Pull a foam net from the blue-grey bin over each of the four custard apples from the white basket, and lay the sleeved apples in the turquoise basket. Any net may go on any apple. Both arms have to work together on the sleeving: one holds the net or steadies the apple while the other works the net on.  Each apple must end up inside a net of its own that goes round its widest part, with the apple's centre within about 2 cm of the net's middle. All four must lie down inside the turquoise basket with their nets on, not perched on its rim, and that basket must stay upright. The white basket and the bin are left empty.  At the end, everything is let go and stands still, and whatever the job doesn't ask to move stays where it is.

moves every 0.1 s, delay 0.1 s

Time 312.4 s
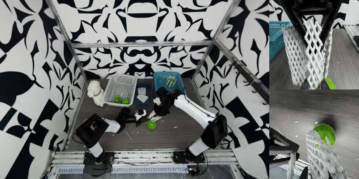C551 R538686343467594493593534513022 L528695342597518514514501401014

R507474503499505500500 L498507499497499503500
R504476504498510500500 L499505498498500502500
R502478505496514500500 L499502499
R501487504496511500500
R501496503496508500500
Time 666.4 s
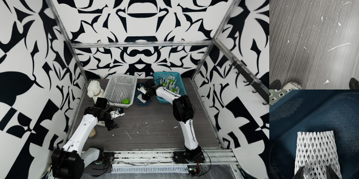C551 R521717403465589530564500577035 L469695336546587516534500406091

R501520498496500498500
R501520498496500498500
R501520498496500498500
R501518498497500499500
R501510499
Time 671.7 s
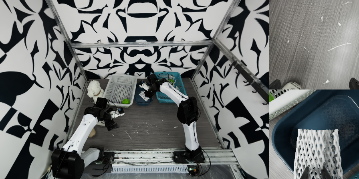C551 R525698397468591526564501577019 L469695336546587516534500406091

R499489503
R499493501
R500495500
R499496500
R499497500
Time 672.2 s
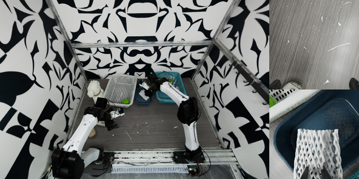C551 R525696397467590527564500577019 L469695336546587516534500406091

hold
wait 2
R500495494496507504504
R502491488492513507500
R504487483489519510500
R505488479487522511500
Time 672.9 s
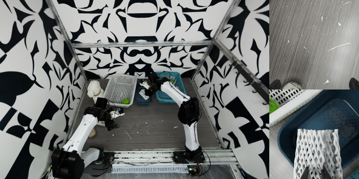C551 R525692396464589528570506571019 L469695336546587516534500406091

R506494476484524512500
R506498476483525511500
R505502476482525511500
R505503476482525511500
R506505475482525512500
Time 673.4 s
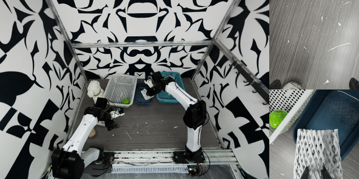C551 R527685387458587525585528544019 L469695336546587516534500406091

R506506475483525512500
R505508476484525512500
R503507478485526512500
R502508479485526513500
R502508480486526513500
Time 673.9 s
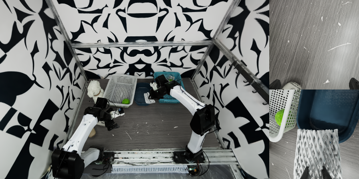C551 R531685377453586523589545511019 L469695336546587516534500406091

R502508481486525513500
R503508482486525512500
R501509485487522511500 L501495514497498499500
R501511488488520510500 L501491528495496499500
R501513490489518509500 L503486541493495498500
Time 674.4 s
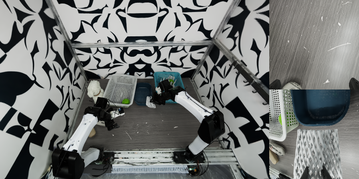C551 R533685369448582524581556482019 L469694341545588514535497406091

R500513493492514506500 L502487534495495498500
R501514494492514506500 L502488532493495497500
R501514494492514506500 L502489533492494497500
R501517491491515507500 L503488540490493497500
R500515493493512505500 L502492530492494497500
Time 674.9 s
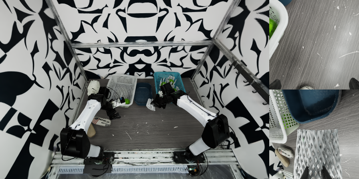C551 R534687366446581525573559465019 L470690355546588511540491409091

R500515494493512505500 L502494528491495497500
R500516494493513506500 L502496530490494497500
R501519491491515507500 L503496539489493497500
R500517493493512505500 L502499530491494497500
R499515494493512505500 L501500528491494497500
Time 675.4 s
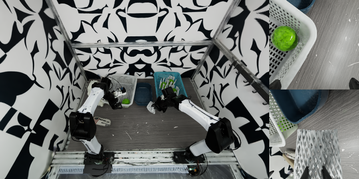C551 R535690362444579527561561449019 L472688371547588507545483412091

R500515494493513506500 L501500529490494497500
R501518491491514506500 L502499539490493497500
R500516492493512505500 L501502529491494497500
R499516492493512506500 L501510524489494497500
R499517491492513506500 L501514522488493496500
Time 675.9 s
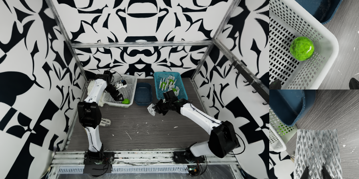C551 R537693359443577530547560436019 L473688385548588504550476417091

R499518490492513506500 L501517526488493496500
R498516492493511505500 L500517520489494497500
R498515493494510504500 L499518508489495498500
R498514494494509503500 L500517501490495498500
R499515494495508503500 L499517498490496498500
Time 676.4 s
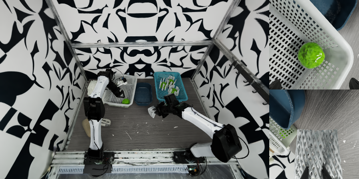C551 R537695356442575531536559427019 L473694392549587499553469421091

R499515495495507502500 L499519499491496498500
R500515495496506501500 L499519500491497498500
R499514496496506501500 L499517500492497498500
R500514495497505500500 L499516500493497498500
R500515495497505500500 L499515501494497499500
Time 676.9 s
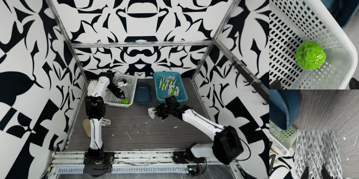C551 R537696355440573533528557422019 L473698392550586495555464425091

R500515495497505500500 L498514501494497499500
R500514496497504499500 L498513501494497499500
R500513498498503499500 L498512501495497499500
R500512499498502498500 L498508501496498499500
R501513498499501498500 L498506501497498498500
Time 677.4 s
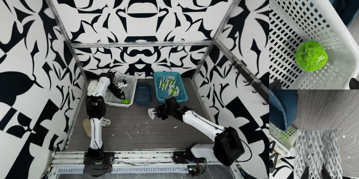C551 R537697354440573533524556421019 L473700392550586493556462426091

R501513498499501497500 L498506501497498498500
R501512498499501497500 L498506500497498498500
R500508500 L499506500497499499500
R500506501 L500505500
R501505501 L501503499
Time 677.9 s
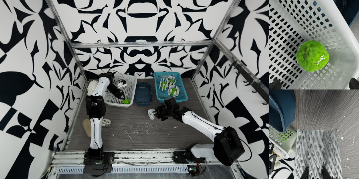C551 R537699354442574534525556421019 L473702392551586492557459428091

R500505499
R500503499 L501497499
L500497499
L500497500
L500498500
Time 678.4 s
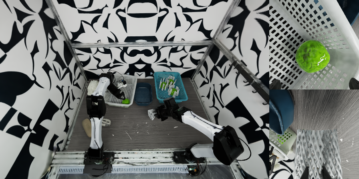C551 R537700354442575533525555420019 L473702392551585491556459429091

hold
hold
hold
L503510499499500501496
L507521499
L510529498497500501500
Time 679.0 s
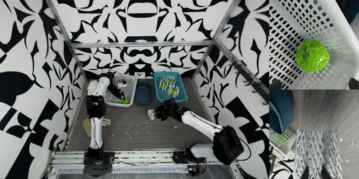C551 R537700354442575533525555420019 L473703392551585491557458429088

L510532498
L510523501
L511523500
L511520501
L511520500
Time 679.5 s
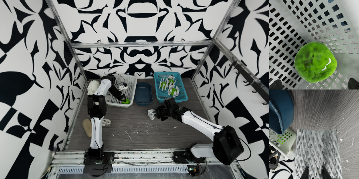C551 R537700354442575533525555420019 L475711391551585489558457430088

L509516500
L508515499
L507515498
L508516498
L509515498
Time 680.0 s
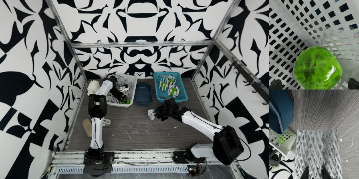C551 R537700354442575533525555420019 L477714392551586490558457430088

L509515498
L507513497
L505511497
L504509498
L504508498
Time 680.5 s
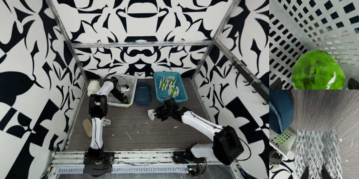C551 R537700354442575533525555420019 L478716392551586490558458430088

L504508497
L504507497
L503506498
L501503500
L499502500
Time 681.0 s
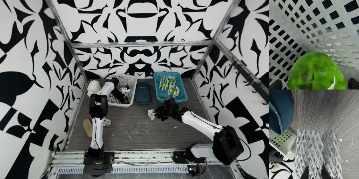C551 R537700354442575533525555420019 L479717391551586490557458430088

L499502500
hold
hold
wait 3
L500501500500500500493
L501502500500500500493
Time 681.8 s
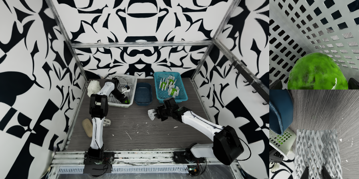C551 R537700354442575533525555420019 L479718391551586489557457430083

L501502500500500500486
L500502500500500500486
L500501500500500500486
L501501499500500500486
L496491500500500500486
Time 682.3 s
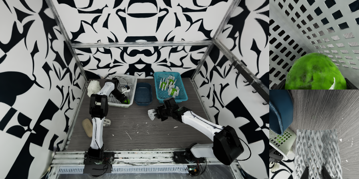C551 R537700354442575533525555420019 L479718391551586489557457430069

L492480501500500500486
L489468500500500500493
L489457500502501500493
L489449495504500499493
L490443490505500499490
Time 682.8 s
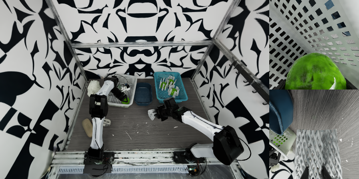C551 R537700354442575533525555420019 L478711391551585489557457430069

L494433485508501498490
L498420484513501497490
L498432489512501497490
L499451493510501497490
L499472496505501498490
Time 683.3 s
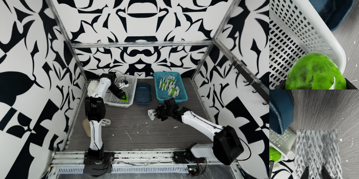C551 R537700354442575533525555420019 L477694387552585495557461428069

L499483497503501498490
L499484498503501498490
L499484499504501498490
L499484500504501498490
L499485501504500499490
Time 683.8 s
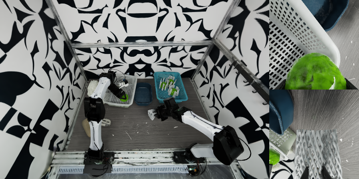C551 R537700354442575533525555420019 L477693387552585494556461427069

L499486501504500499490
L499490500
L500496500
hold
L500503501
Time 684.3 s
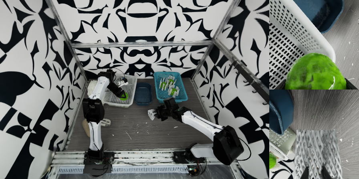C551 R537700354442575533525555420019 L477689387553585497556463426069

L500503501
L500503501
L500503501
L500503501
L500503501
L500503501
L500503501
L500503501
L507490491504496501490
L515478482509492501490
L522476471511489501490
L528473469515489502490
L525482478513490502490
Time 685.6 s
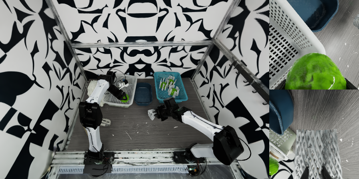C551 R537700354442575533525555420019 L484682375553584507560468427069

L523493483512489502490
L522500484511487502490
L518502484509488503490
L521495483511488502490
L522491484513487502490
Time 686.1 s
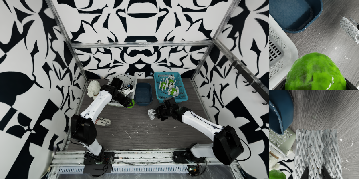C551 R537700354442575533525555420019 L492682365551584518566475429069

L519495485512487502490
L520494483512487501490
L520494484513485501490
L517495486512486501490
L519494484512486501490
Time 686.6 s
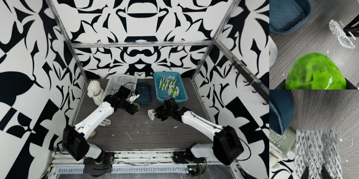C551 R537700354442575533525555420019 L502681351548583529571483432069

L518493485513484500490
L515494488512484500490
L517493485513484500490
L515492488513483499490
L514492488513484499490
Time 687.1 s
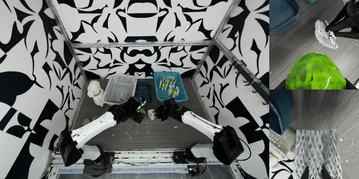C551 R537700354442575533525555420019 L513680339543580542577492437069

L507493496511486499490
L504492501511486498490
L503493501510487498490
L505494499510488499490
L506495498509490499490
